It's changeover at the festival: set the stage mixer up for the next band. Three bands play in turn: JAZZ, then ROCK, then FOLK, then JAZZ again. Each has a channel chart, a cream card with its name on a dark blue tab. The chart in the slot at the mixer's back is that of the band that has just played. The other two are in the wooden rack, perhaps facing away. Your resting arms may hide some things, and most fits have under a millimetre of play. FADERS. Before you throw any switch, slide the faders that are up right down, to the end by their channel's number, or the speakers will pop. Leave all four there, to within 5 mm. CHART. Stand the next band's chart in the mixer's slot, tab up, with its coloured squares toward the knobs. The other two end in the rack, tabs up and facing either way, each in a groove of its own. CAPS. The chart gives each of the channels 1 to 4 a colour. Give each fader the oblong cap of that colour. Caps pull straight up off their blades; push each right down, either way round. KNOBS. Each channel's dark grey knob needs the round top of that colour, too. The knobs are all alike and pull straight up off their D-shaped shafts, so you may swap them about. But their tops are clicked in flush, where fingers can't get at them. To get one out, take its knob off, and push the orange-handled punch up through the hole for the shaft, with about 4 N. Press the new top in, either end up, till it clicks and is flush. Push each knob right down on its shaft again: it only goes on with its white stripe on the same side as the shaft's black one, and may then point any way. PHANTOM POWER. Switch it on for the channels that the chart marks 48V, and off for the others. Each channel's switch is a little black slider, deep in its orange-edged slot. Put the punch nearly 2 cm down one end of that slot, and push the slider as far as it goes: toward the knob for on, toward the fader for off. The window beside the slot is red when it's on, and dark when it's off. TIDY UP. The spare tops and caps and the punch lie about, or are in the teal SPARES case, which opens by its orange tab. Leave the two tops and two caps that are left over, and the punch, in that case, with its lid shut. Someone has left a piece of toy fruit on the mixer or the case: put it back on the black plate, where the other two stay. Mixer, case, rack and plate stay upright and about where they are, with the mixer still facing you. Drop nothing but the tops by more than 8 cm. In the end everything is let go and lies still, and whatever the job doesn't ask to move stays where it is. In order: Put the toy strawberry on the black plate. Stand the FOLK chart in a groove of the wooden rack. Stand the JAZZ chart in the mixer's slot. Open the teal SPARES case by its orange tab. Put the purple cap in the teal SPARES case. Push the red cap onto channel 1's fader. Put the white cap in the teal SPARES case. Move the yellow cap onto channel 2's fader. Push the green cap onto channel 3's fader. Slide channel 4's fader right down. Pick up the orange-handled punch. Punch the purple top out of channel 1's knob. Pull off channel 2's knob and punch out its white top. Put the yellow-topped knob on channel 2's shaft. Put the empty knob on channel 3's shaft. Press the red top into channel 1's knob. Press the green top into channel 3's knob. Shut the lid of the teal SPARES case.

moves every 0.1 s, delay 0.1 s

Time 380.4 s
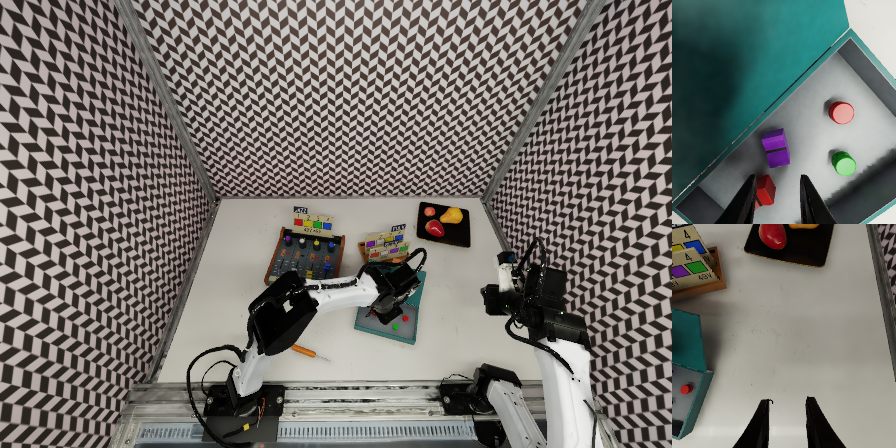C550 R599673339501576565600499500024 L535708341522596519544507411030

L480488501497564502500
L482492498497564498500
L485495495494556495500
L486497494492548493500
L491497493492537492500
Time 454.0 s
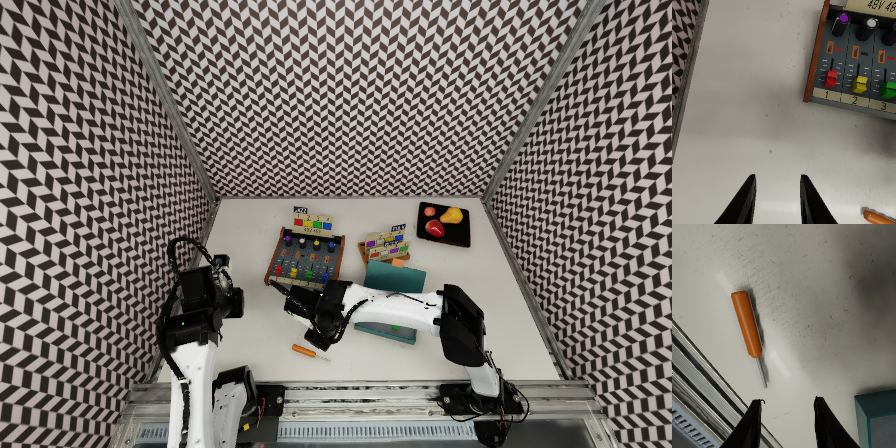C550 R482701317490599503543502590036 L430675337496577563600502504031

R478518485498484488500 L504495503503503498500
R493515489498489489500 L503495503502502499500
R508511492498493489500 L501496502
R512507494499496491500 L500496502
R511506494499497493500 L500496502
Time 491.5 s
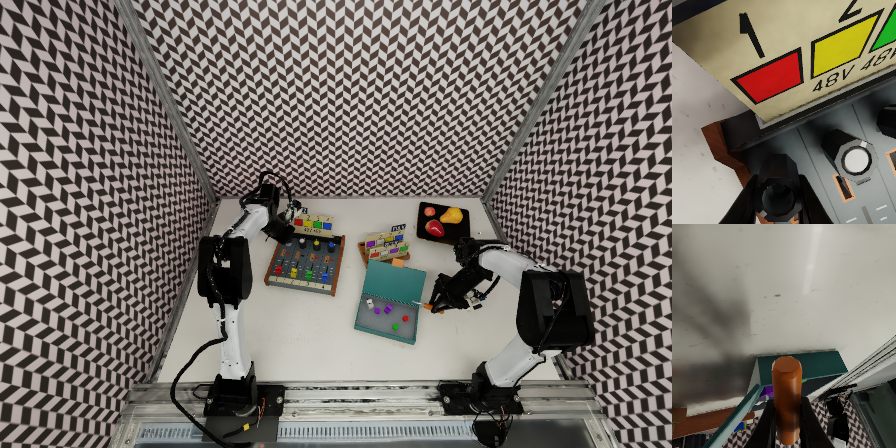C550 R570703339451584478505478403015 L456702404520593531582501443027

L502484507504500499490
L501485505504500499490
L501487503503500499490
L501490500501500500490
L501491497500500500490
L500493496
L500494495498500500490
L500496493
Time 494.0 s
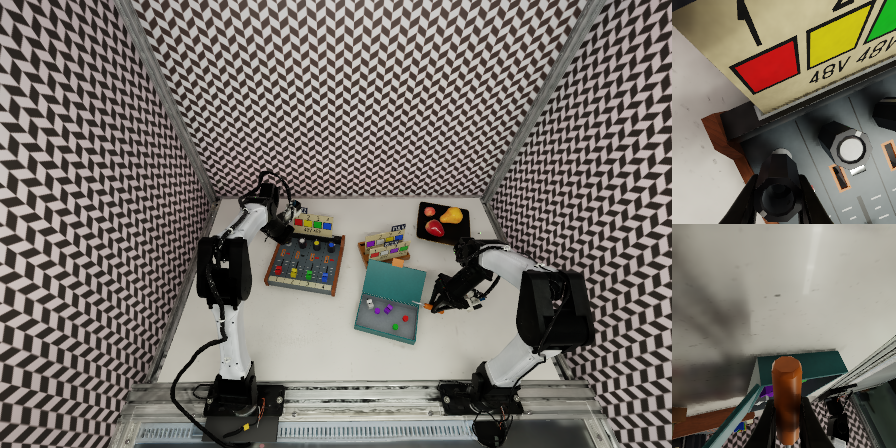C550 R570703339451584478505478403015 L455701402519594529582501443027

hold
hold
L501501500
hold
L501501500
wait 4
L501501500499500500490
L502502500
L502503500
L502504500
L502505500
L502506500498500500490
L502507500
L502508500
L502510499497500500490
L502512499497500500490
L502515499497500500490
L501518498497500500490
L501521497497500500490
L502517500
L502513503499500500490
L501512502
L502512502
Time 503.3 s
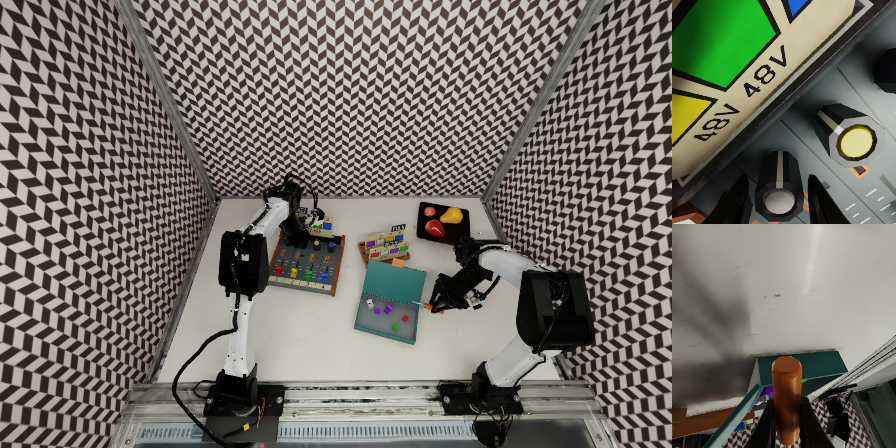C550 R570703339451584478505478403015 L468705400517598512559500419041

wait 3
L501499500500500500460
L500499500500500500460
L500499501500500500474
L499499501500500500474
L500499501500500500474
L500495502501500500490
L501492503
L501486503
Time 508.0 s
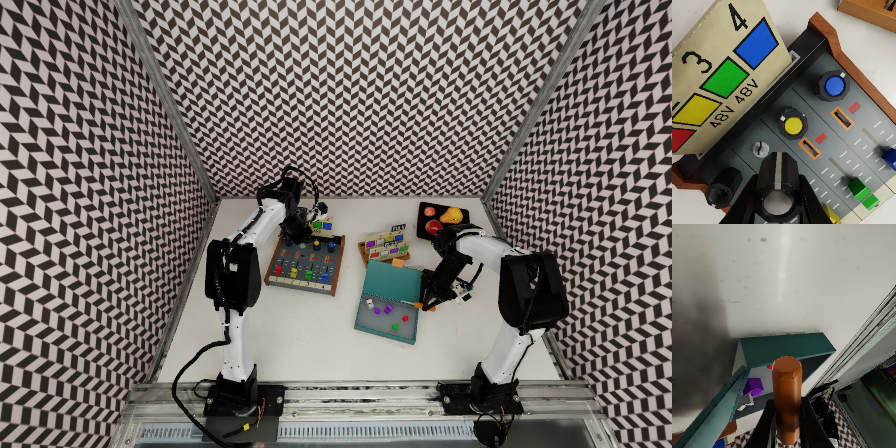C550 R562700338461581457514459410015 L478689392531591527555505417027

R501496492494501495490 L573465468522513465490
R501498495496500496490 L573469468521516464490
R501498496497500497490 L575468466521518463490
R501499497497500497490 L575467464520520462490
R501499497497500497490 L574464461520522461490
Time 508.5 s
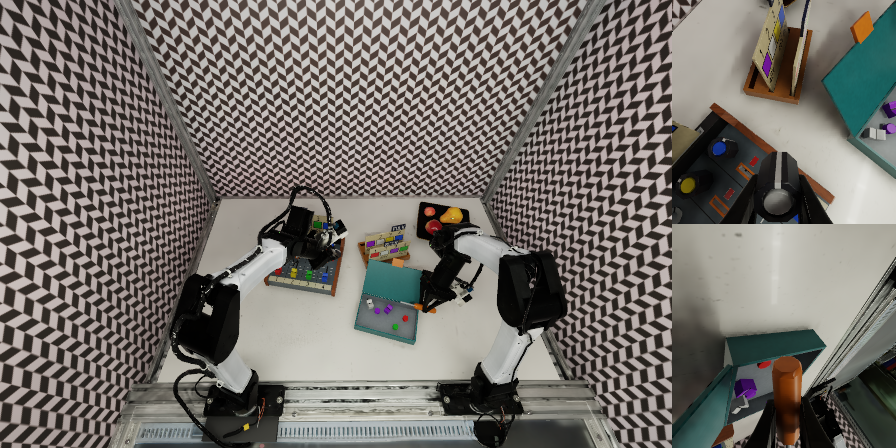C550 R562699337462581455512456411015 L503683371568566533541504409027

R501499498498500498490 L572465458519524461490
R501500498 L570467454517526462490
L565479451512527466490
L561492448507527470490
L549515454500524479490
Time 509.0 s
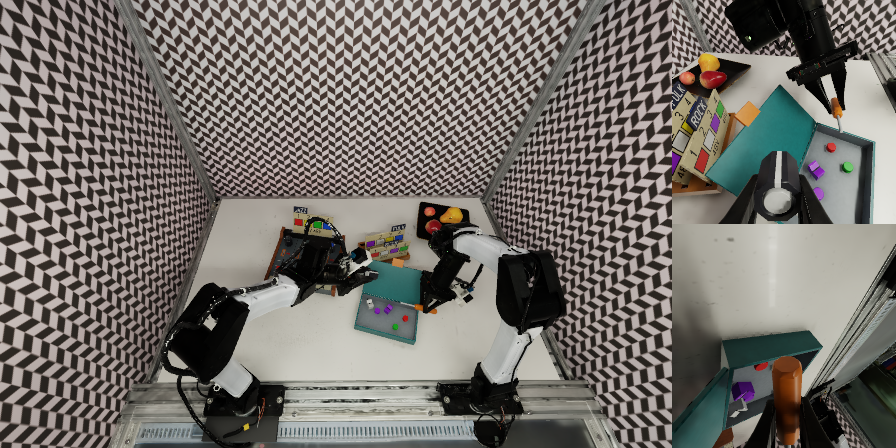C550 R562699337463581453511454412015 L528680350594531513512504401027

L538529459495521486490
L524520475498514489490
L516510485501509490490
L509500493503506492490
L507497496504504494490
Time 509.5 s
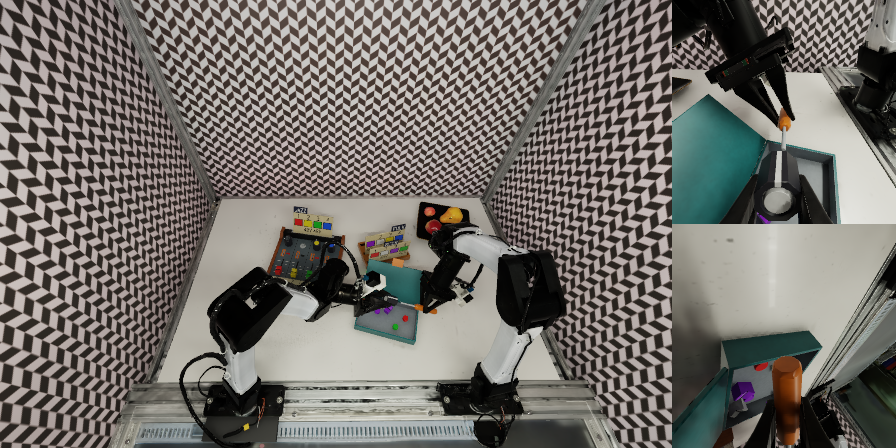C550 R562699336463581453511454412015 L537689340598521495496497400027

L505500497502503496490
L504503498501502497490
L504505497501502498490
L503506497
L503506497
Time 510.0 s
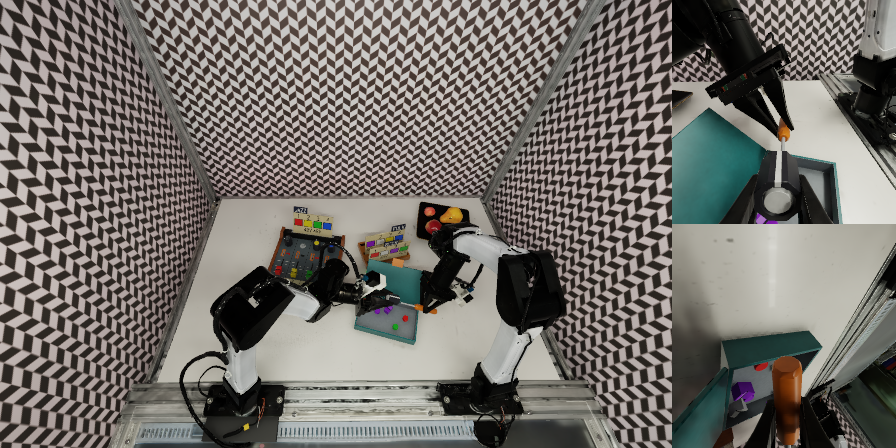C550 R562699336463581453511454412015 L538688339598518494494499400027

L501503499
hold
hold
hold
hold
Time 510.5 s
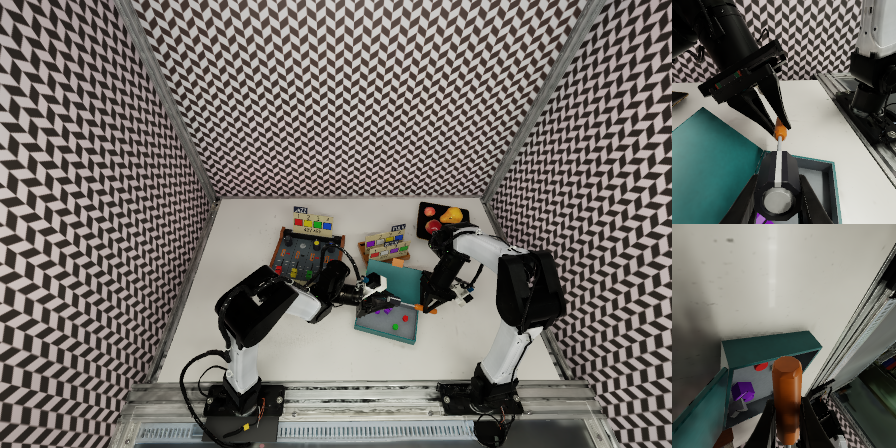C550 R562699336463581453511454412015 L539689339598517493493500400027

hold
R499499500
R499497501
R498496501
R497494501
R497494502
R498494502
R498494503
R498494504
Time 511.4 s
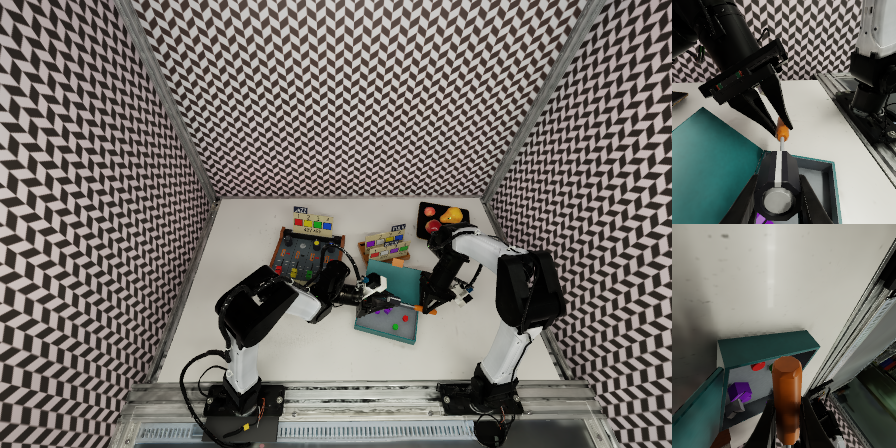C550 R562698336464580452512453412015 L539689339598517493493500400027

R496493504
R494493504
R493493504
R492494502
R493494503
R494494503
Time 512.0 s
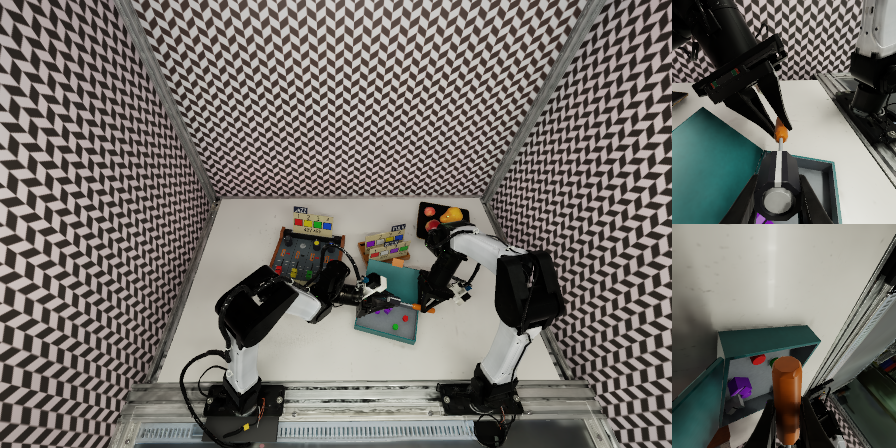C550 R560697336465581453512454412015 L539689339598517493493500400027

R496495503
R497496502
R497497502
R497497502
R497497502
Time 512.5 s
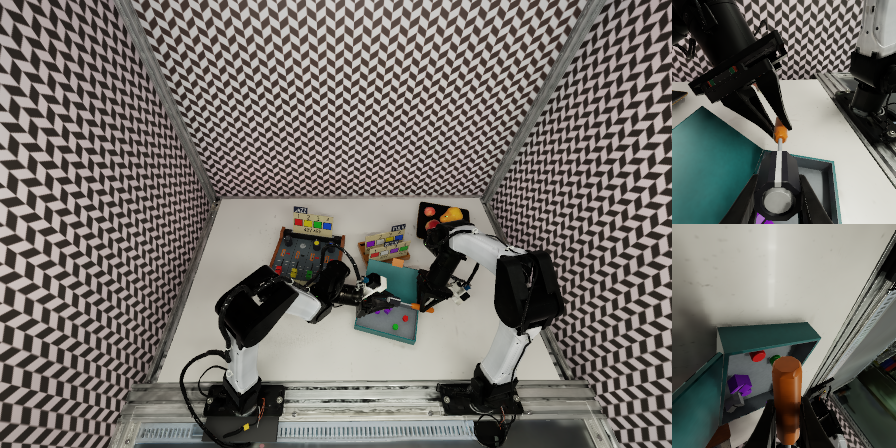C550 R559697337464581453511454412015 L539689339598517493493499400027

R498497502
R499498501
R499498501
hold
hold
hold
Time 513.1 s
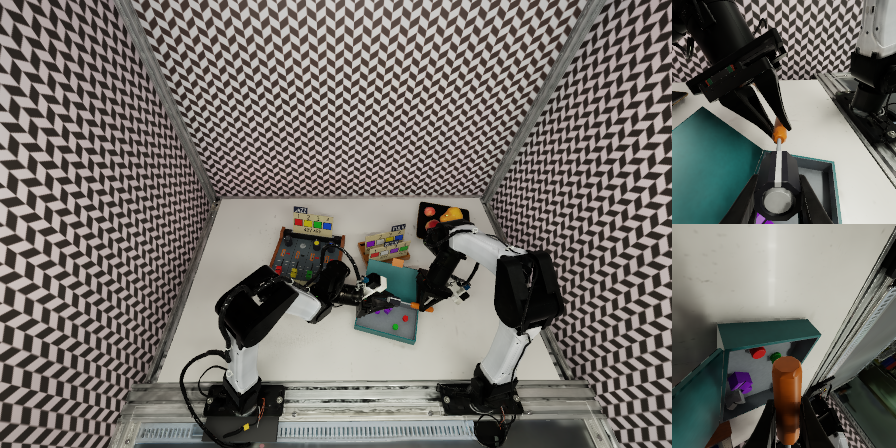C550 R559696337464581453511454412015 L539689339598517493493500400027

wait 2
R496501500
R492502500
R490500500
R489500501
R490499502501500501490 L501501499
R490499502501500502490
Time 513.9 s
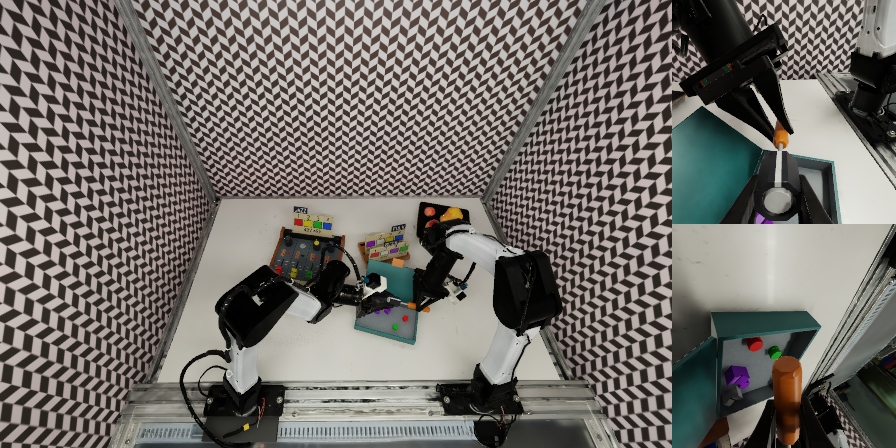C550 R556695337463580453511454412015 L539689339598517493493499400027

R493500502 L501501499500500500490
R491499502 L501501499
R488498502500501503490 L501502499
R486497502 L501501499
R484497502500500503490 L501501499
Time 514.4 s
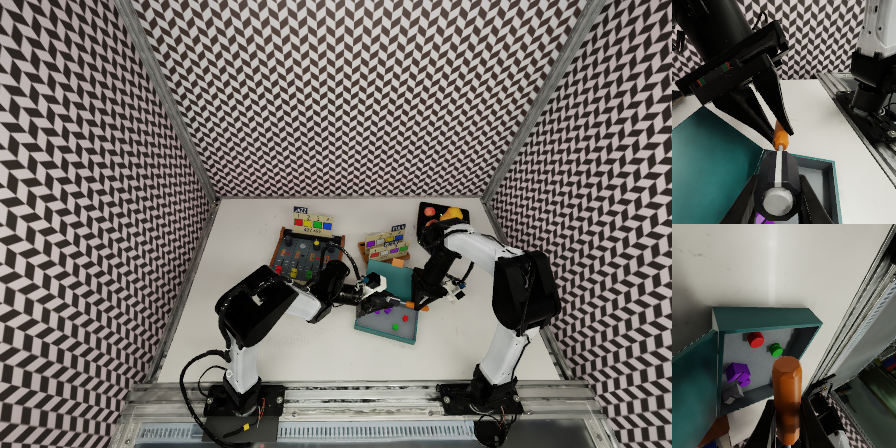C550 R555695337465581454511454412015 L538689339598517493493499400027

R484497501
R486498500499500502490 L501500499
R494501500
R497502500
R499503500
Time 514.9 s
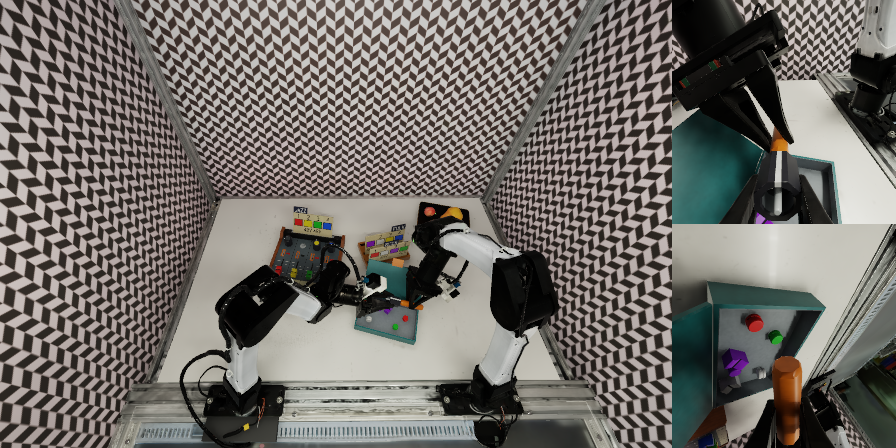C550 R551693337463581454512455411015 L539689339598517493493500400027

R499503500
R500503500
R500503500
R500503500
R500503500
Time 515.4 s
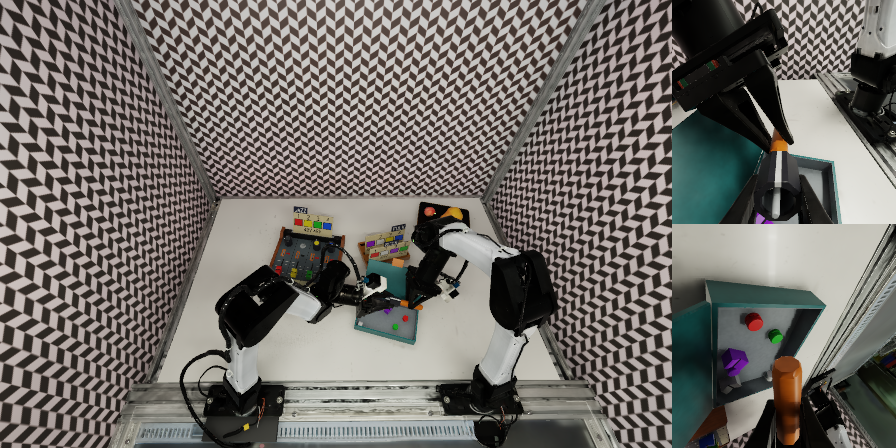C550 R550693337463580453512454412015 L539689339598518493493499400027

R501502500
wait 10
R505503500
R509504499
R519508498
R528512497
R535514497
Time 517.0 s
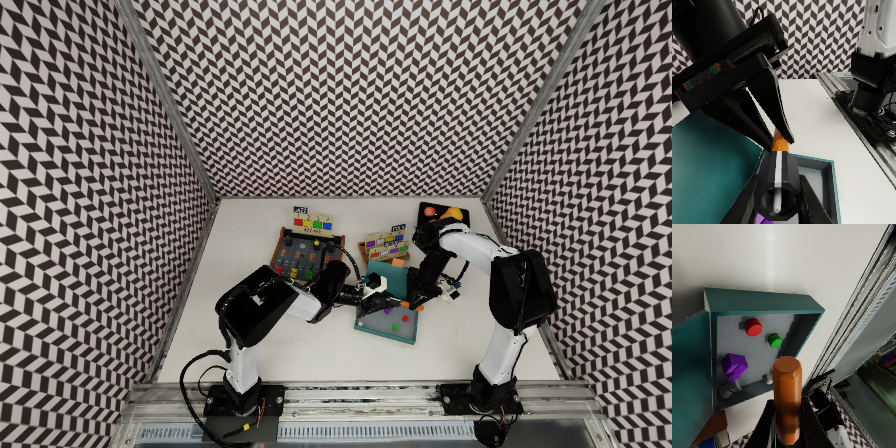C550 R553695337463580452511453413015 L539689339598518493493499400027

R536514497502498500490
R528511497503497500490 L498502500498500502490
R522508498504496500490 L497506499496499504490
R513504499504496500490 L484515506488491513490
R508501498503497500490 L472522513482483521490
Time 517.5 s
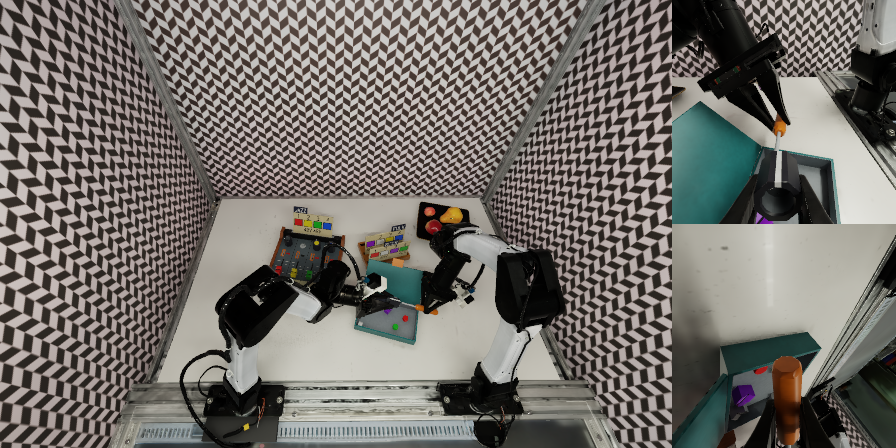C550 R563699336463580452510452413015 L538691339598520493494496400027

R505500498502498500490 L452518523477472527490
R505499498 L436515530475463531490
R504499498 L424515534472456533490
R504499498 L420519534470454534490
R503499498 L419521535468452535490
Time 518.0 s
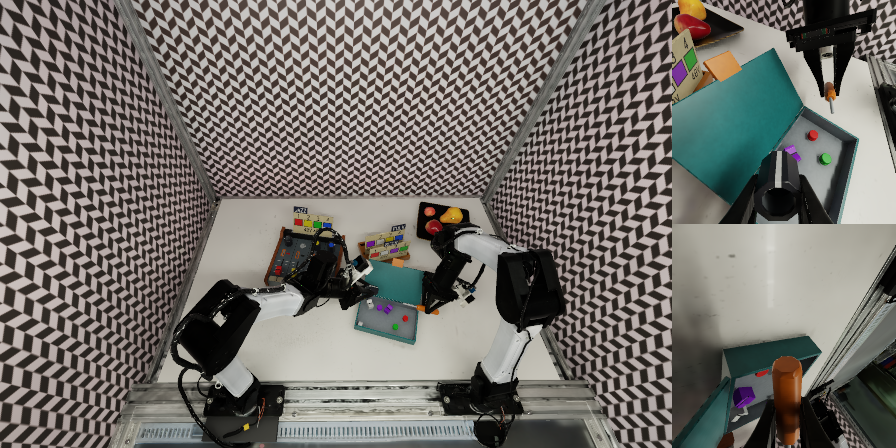C550 R564700336463580452511453413015 L521691350586548520534477409027

R502498499 L419518535468451534490
R501498500 L418516533468451534490
L418516529468451533490
L423519532469454531490
L428523532470456529490
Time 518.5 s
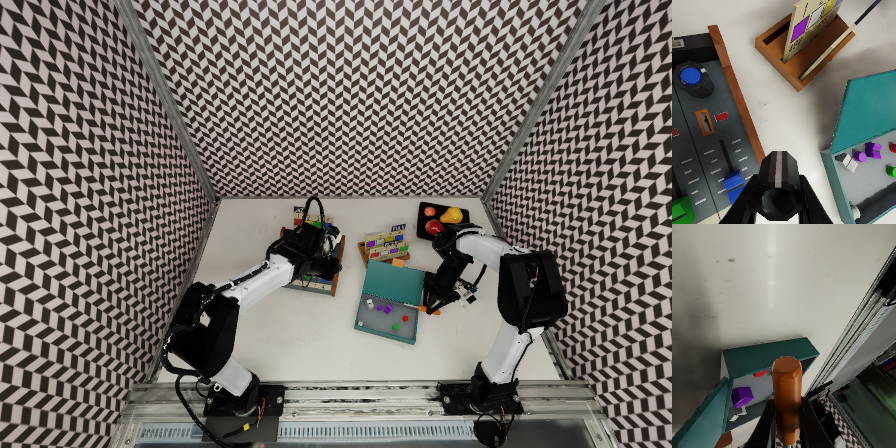C550 R564699336463580453512454412015 L494691372540584538588477459027

L435525530474460525490
L440524527479464523490
L452527512483473518490
L462528502486480515490
L474525491490488510490
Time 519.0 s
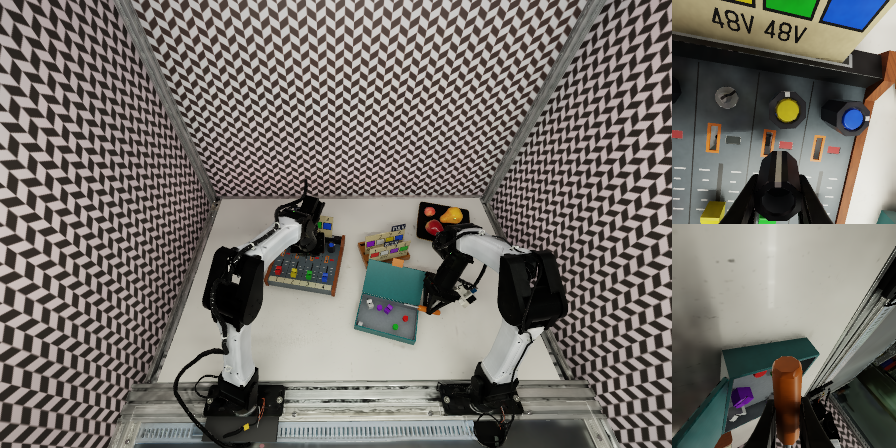C550 R564699336463580453512454412015 L477700386506596526600494501027

L482519491493492507490
L487510493496495505490
L488508493497496504490
L489508492496497504490
L489508492496497504490
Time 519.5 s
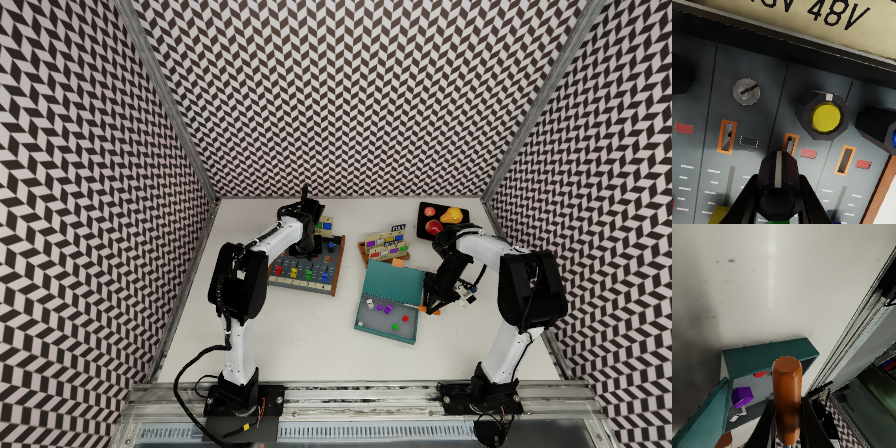C550 R564699336463580453512454412015 L475703386502597524600497505027

L489508492496497504490
L489508492496497504490
L490508492496498503490
L492507493497499503490
L495505495
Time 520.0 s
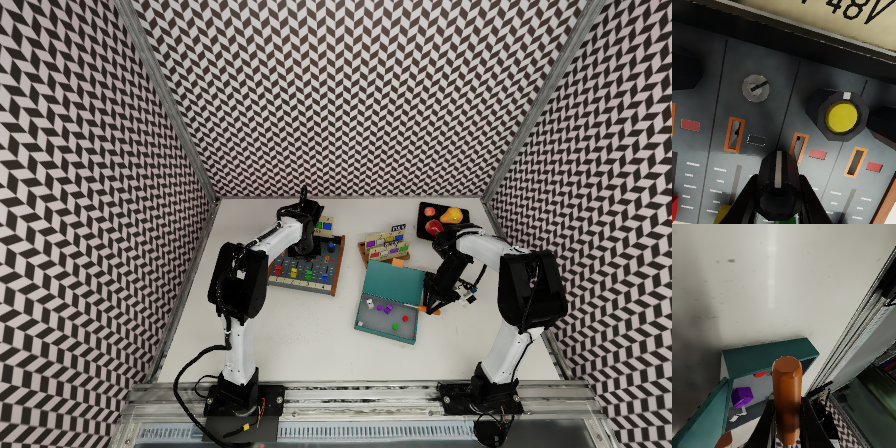C550 R564699336463580453512454412015 L473704384499598522600499508027

L498502497
hold
hold
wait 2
L501499500500500499516
L501499501500500499516
